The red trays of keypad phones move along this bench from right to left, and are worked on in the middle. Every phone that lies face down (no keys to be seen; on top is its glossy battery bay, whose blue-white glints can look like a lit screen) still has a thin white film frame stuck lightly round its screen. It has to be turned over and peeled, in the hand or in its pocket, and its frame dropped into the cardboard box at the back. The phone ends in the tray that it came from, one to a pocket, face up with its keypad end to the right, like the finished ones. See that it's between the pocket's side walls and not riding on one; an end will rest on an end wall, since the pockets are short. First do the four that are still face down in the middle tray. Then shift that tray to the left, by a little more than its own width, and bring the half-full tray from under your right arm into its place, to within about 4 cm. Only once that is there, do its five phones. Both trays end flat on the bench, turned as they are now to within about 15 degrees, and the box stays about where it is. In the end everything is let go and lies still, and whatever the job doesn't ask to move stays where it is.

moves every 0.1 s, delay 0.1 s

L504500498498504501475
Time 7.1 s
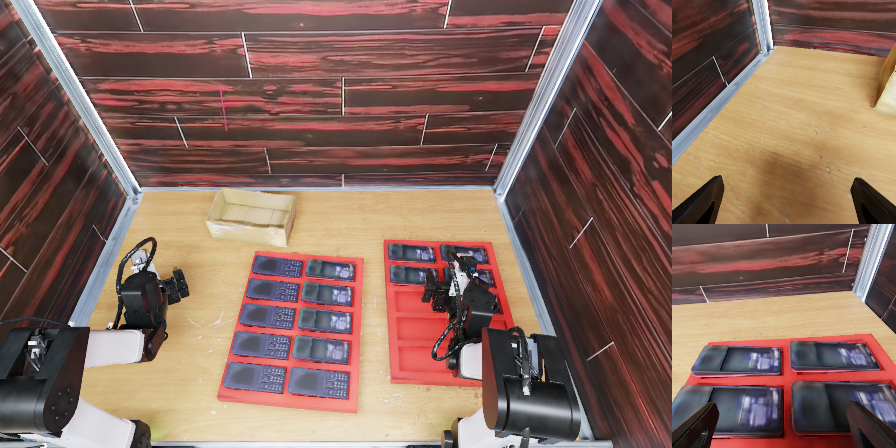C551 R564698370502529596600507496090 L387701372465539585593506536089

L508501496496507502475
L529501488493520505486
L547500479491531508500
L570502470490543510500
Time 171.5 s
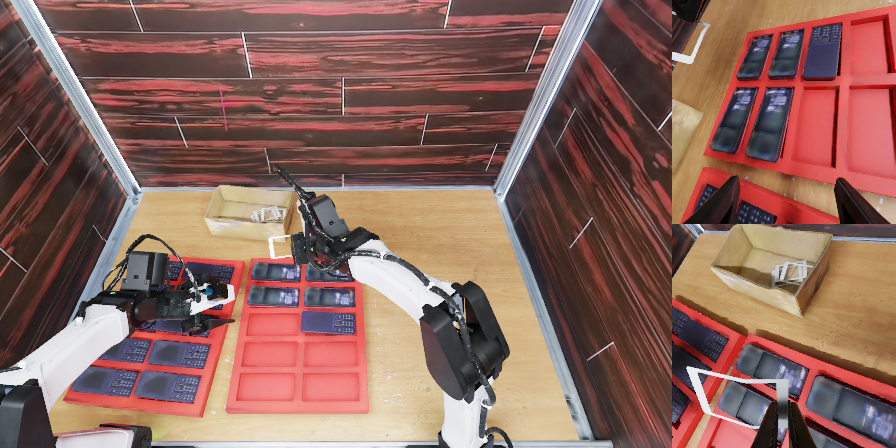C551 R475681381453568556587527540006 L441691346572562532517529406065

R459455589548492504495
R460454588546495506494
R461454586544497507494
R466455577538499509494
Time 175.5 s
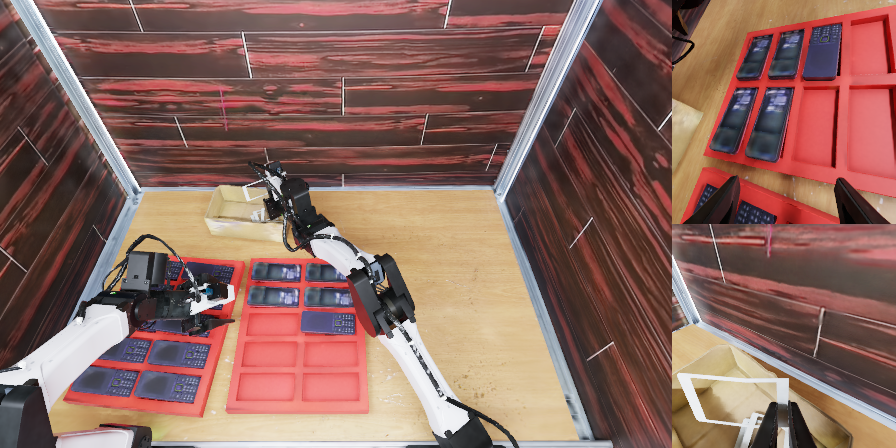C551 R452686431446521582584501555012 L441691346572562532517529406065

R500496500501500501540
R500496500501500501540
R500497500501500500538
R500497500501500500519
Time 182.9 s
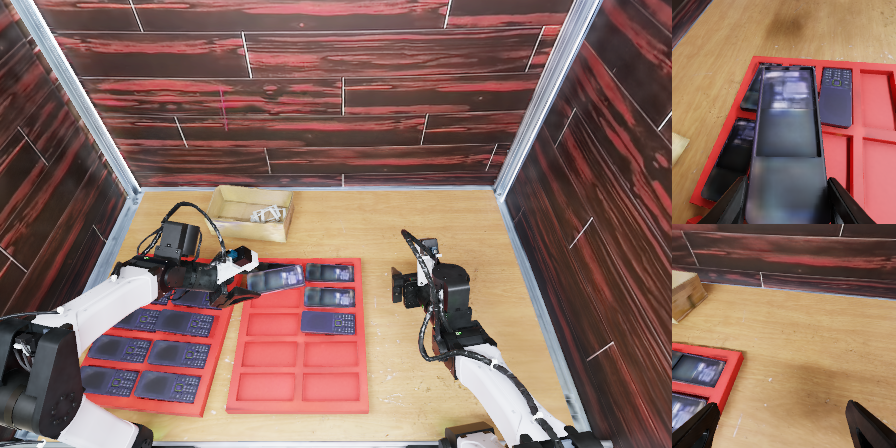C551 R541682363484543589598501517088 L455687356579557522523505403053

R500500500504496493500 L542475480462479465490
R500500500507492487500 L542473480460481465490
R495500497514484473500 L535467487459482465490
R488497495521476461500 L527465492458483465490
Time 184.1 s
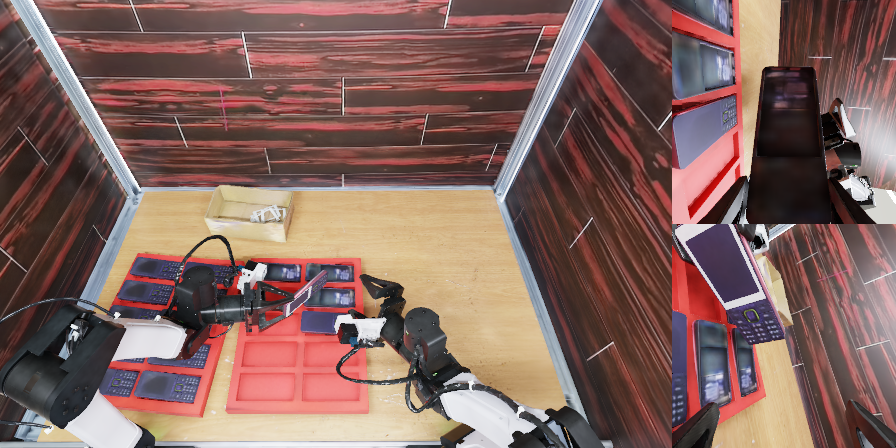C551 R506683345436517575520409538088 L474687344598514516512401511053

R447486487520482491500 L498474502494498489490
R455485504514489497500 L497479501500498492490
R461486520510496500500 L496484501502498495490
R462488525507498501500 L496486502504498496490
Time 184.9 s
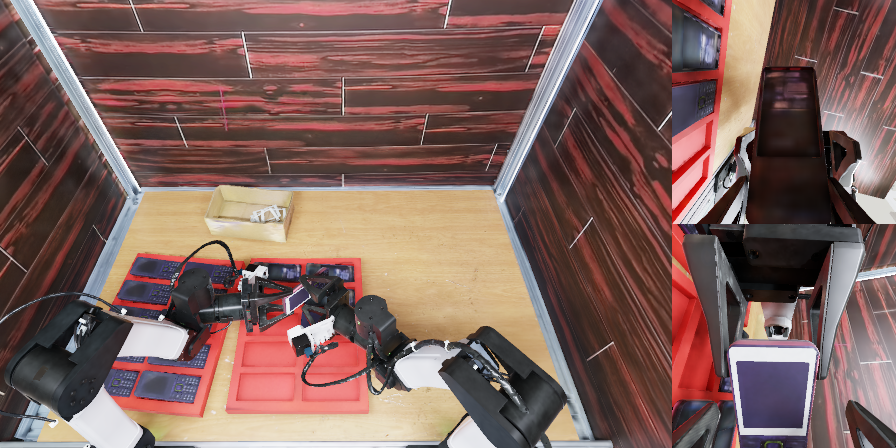C551 R480682348422513561501403523088 L474683344598507516503403525053

R495493501 L498489502505498498490
R495495501 L499492501503499499490
R495495500 L500495501
R495495500
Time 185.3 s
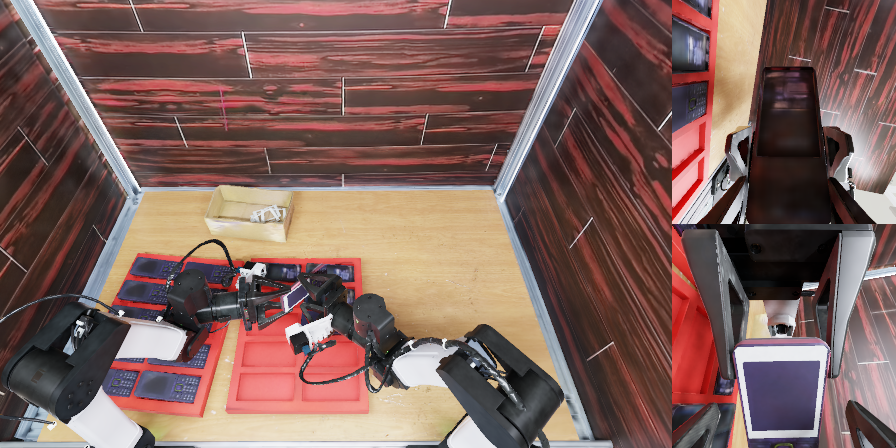C551 R480681349422512561502402522088 L474681344598504517501402521053

R496496501
R498498501
hold
hold
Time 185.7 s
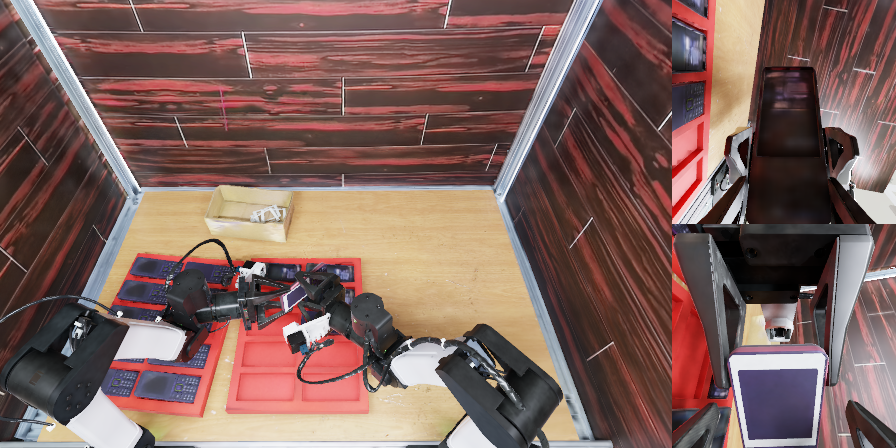C551 R479680349422511561502402520088 L474680344599504517500402521053

hold
hold
hold
hold
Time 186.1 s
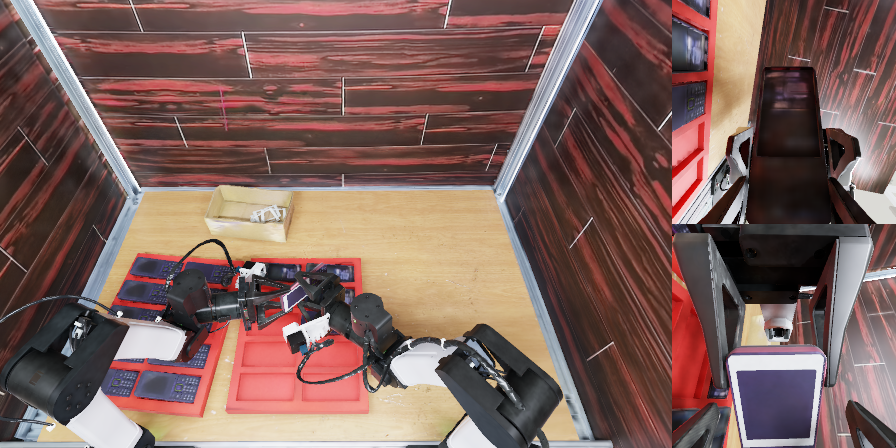C551 R478680349422511561502402520088 L474680344598505517501402522053

hold
hold
hold
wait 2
R500500500500500500460
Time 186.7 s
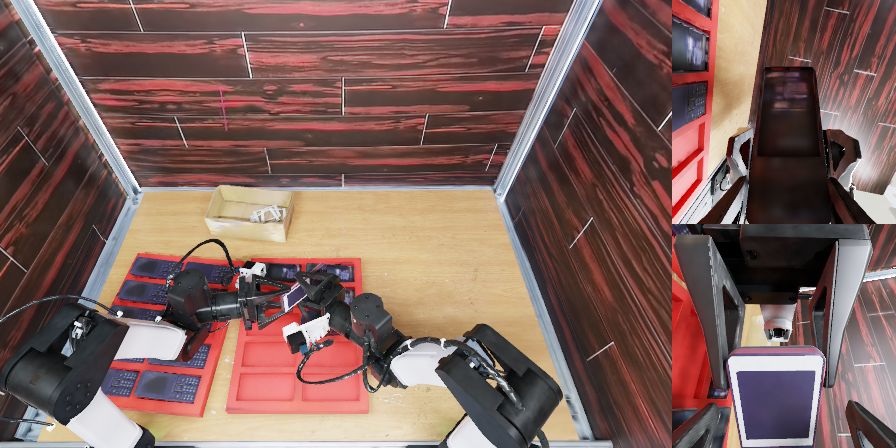C551 R478680349422511561502402520088 L474681344598505517501402522053

R500500500500500500460
R500500500500500500460
R500499500500500500460
R500499500500500500460
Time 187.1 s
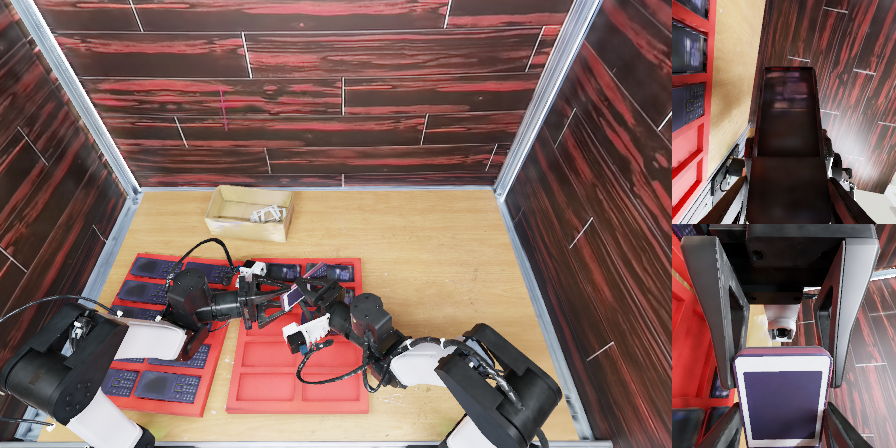C551 R478681349422512561501402521053 L474680344598504517501402521053

R500499500500500500460
hold
hold
L500501499500500500524
L500501499500500500524
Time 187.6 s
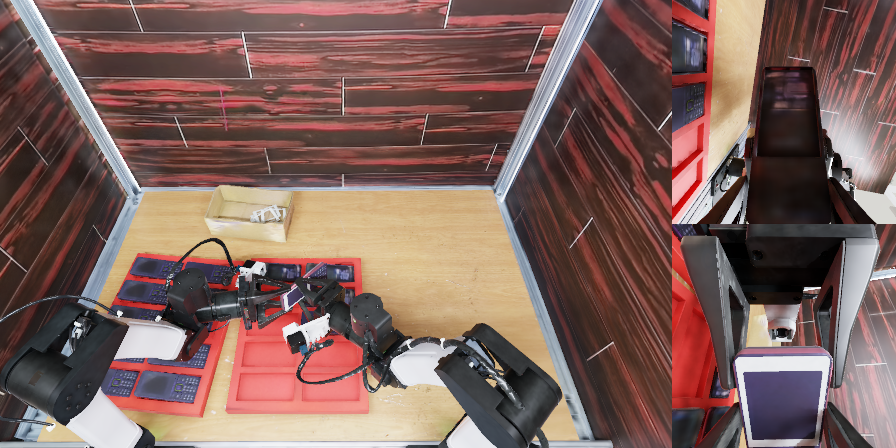C551 R478681349422512561501402521053 L474680344598504517501402521054

L500501499500500500521
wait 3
L499501499
L498501499500502500500
L484501497
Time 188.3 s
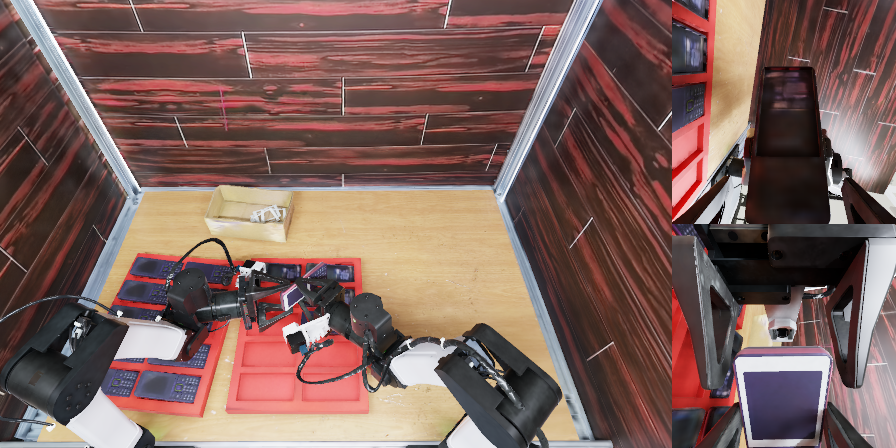C551 R478681349422512561501402521053 L474680344598504517501402521076

L471500494500503500500
L459501492501499501500
L457500488502497501500
R500499500494500499490 L458505489511493506500
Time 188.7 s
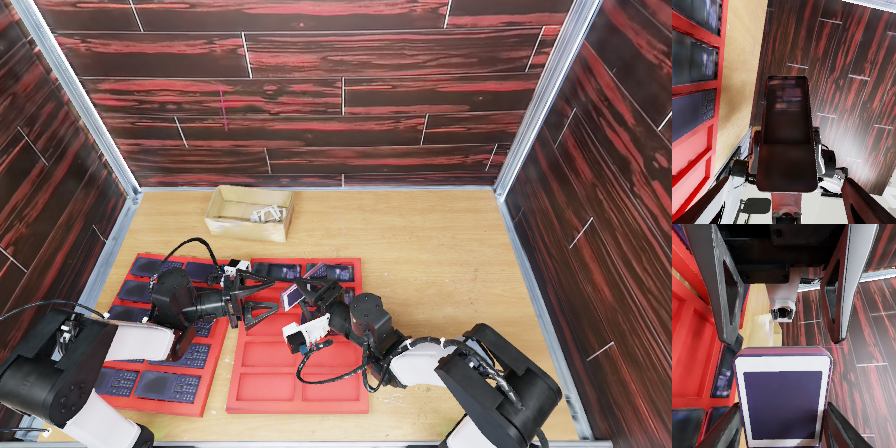C551 R478681349422512561501402521053 L464680345598504522500402520076

R500499500488501498490 L459511493518489511500
R496500502477502495490 L456516496530486520500
R493505504466504493490 L453520499537484527500
R486515507457506488490 L450524502541484535500
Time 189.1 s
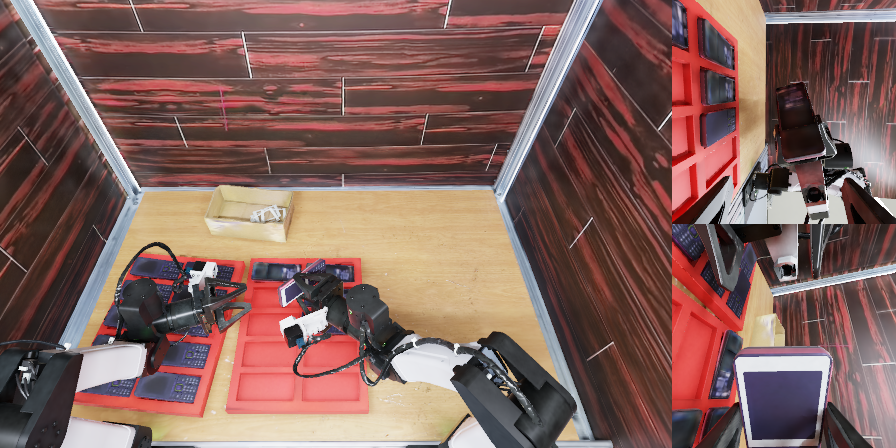C551 R477676350422518560500404529053 L450680345593508537509400497076

R483527508450508483490 L449528503541484540500
R482537507445510478490 L449531502538487546500
R483548506442512474490 L449533500534490549500
R487554502442514471490 L456531499530497552489
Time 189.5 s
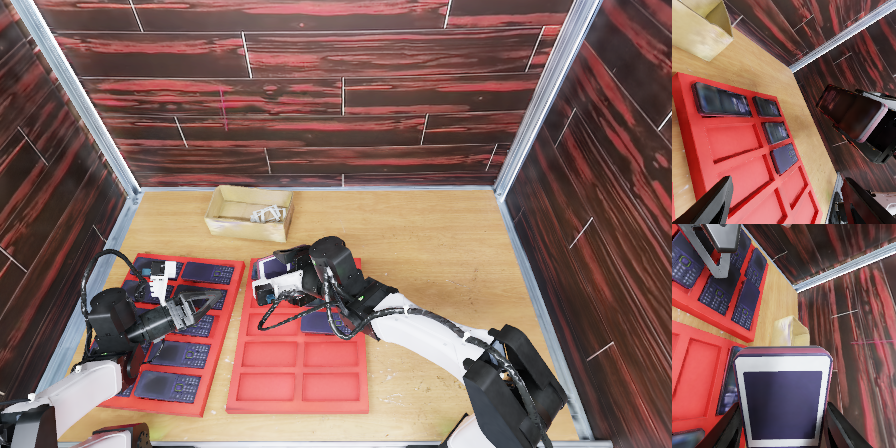C551 R466669357428544553496421561053 L432683347577518561549422461076

R491552499444516470490 L463528498527503554489
R494555496447518470490 L478520498525513555493
R496557493450519469490 L487514496525521556500
R501571489456517471490 L495511494522528554500
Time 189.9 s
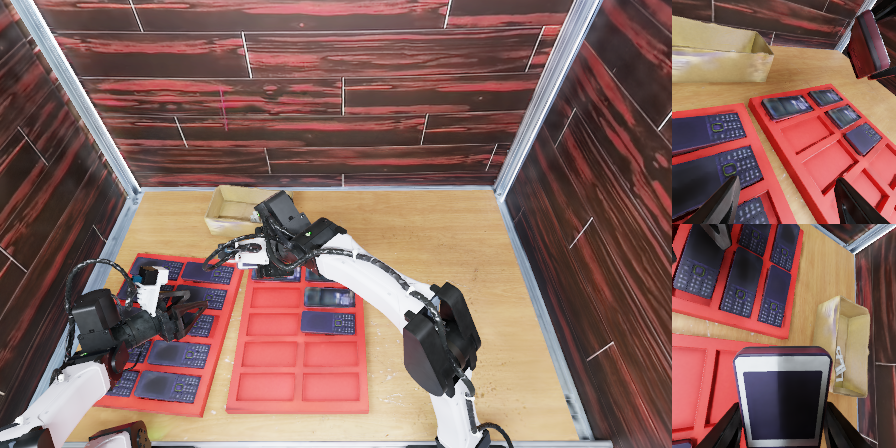C551 R455674366445576534493456589053 L421688349564535569577472443065

R506582485462515472490 L498512492519533553500
R516589480468511474490 L501513490513532544500
R517583480475507478490 L503515488508531537500
R519566481481505483490 L503514486503522524500
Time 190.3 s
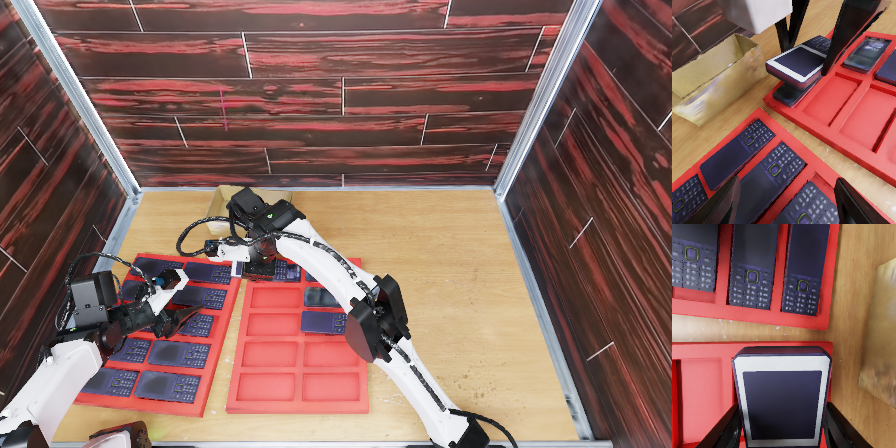C551 R450693367465592515499484599053 L419688350559551562559524423065

R514547486486503488490 L504511487500515514500
R510530490491502492490 L504508489498509506500
R508524491492502494490 L504505492497505502500
R509521491493502494490 L504502494496503500500
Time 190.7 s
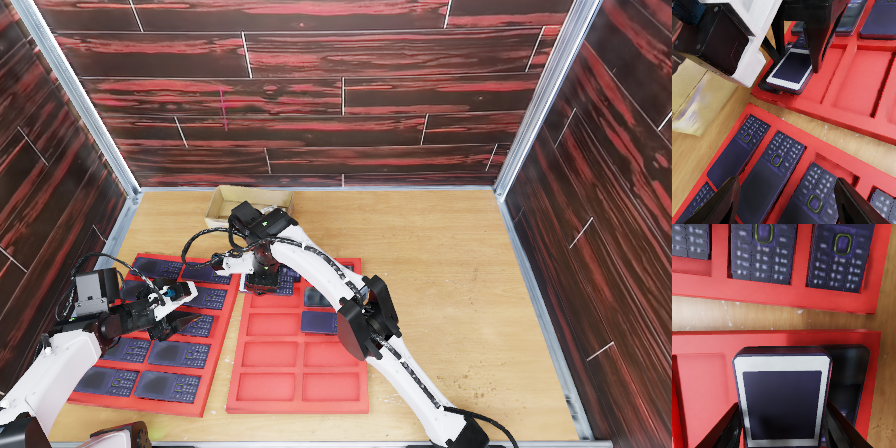C551 R452702365473596507500492600053 L419691348558559556543537417065

R509520491493502494490 L504501495496502499500
R508520491493501494490 L504500496497501498500
R508520491493501494490 L503501497497501498500
R507519492493501495490 L502500498
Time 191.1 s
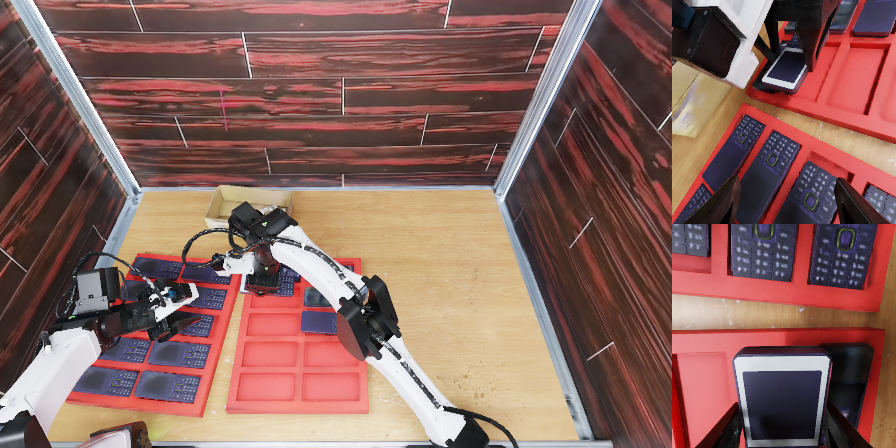C551 R453703365474596506500494600053 L420691347559561554541535416065

R505513494495501497490 L502499499
R502504496 L502498500
R500499498 L502498500
R500498499 L501498501
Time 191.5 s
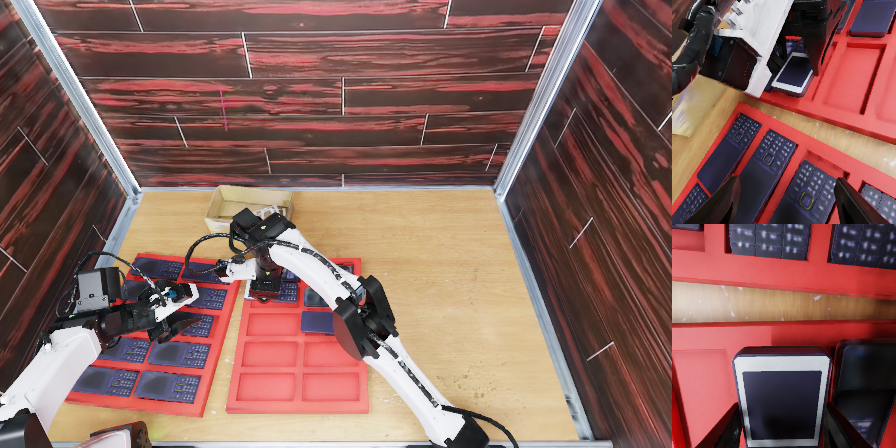C551 R454708363478598502501498600053 L420691347559562552541533415065

R500497499 L501498501
R500497499
R500496500
R498493502
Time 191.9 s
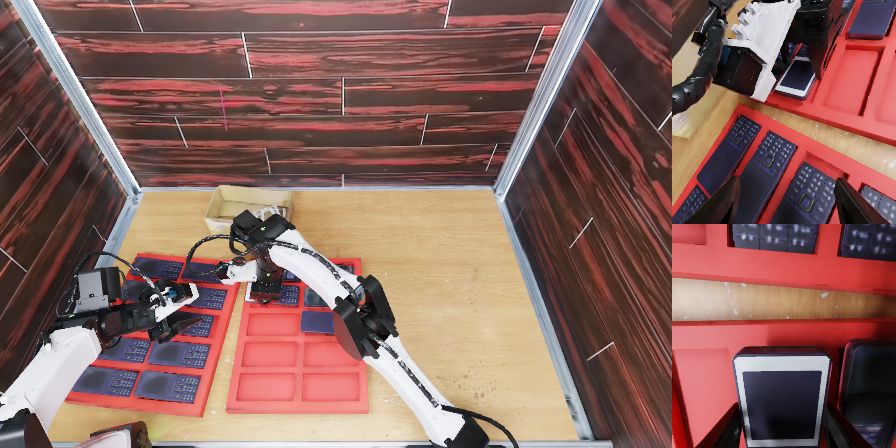C551 R455709362479598500501500600053 L420691346560561552541533415065

R498492503
R498491503502500502490
R498492503
R498492503
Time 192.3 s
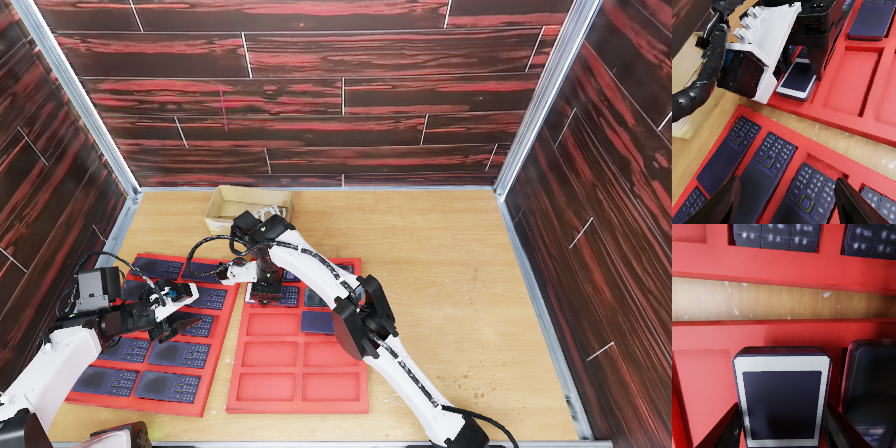C551 R455710362479598500501501600053 L420691346560561552540533415065

R498492503
R498493502
R500497500
R502500499
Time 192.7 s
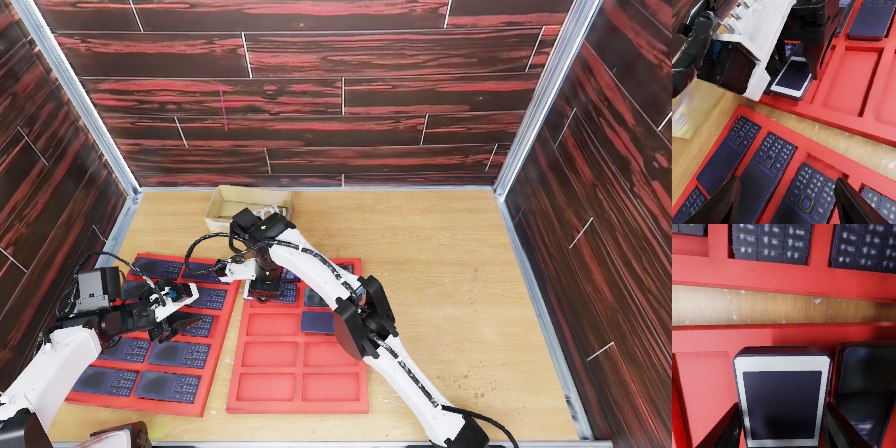C551 R454708363477597502501499600053 L420691347560561552540533415065

R502500499
R502501499
R501501498
R501501499
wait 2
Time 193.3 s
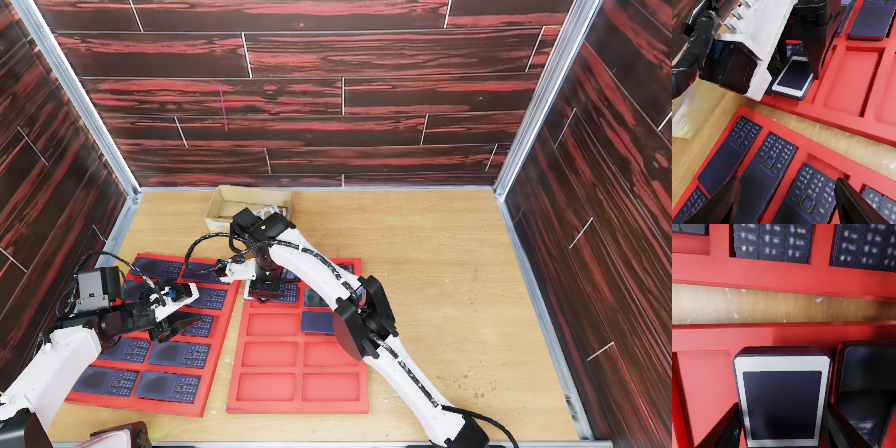C551 R454708363477597501501499600053 L420691347560561552540533415065

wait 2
R499500499
hold
R499502499
R499505499
R499509499499499499490
R498512500
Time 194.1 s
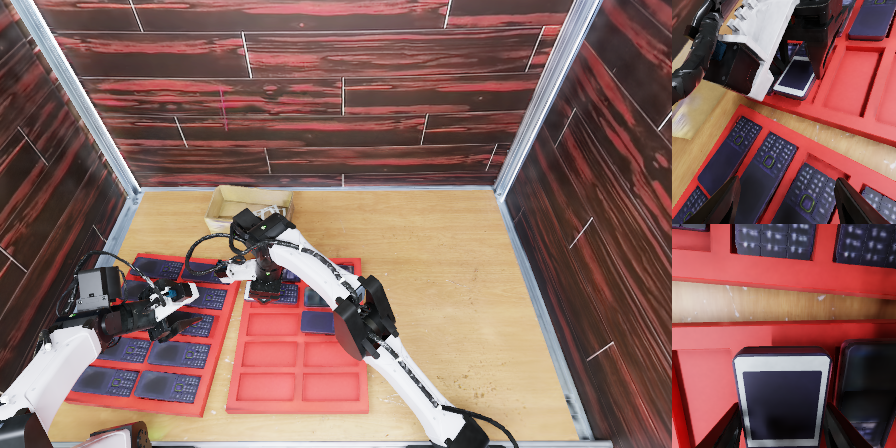C551 R455708362478598501501500600053 L420691347560561552540533415065

R497514501499499499490
R498518500
R498519500
R499521499498500497490
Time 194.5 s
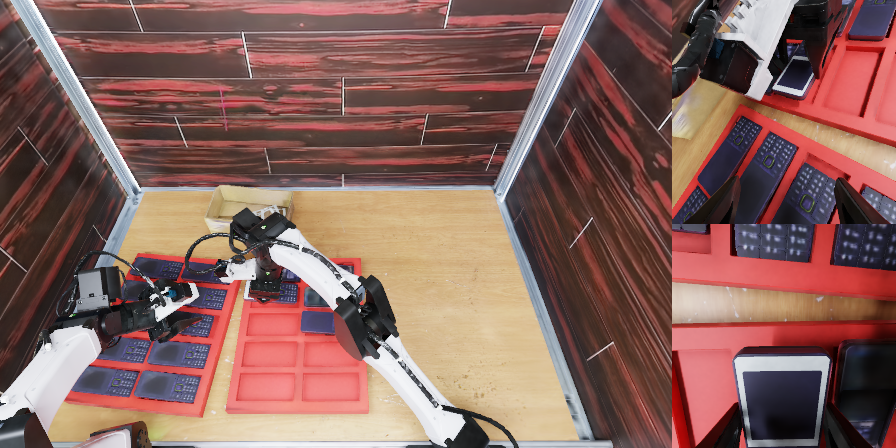C551 R454708363478597501501499600053 L420691347560561552540533415065

R499519499498500497490
R499518499498500497490
R500520499498499497490
R501524498497499496490
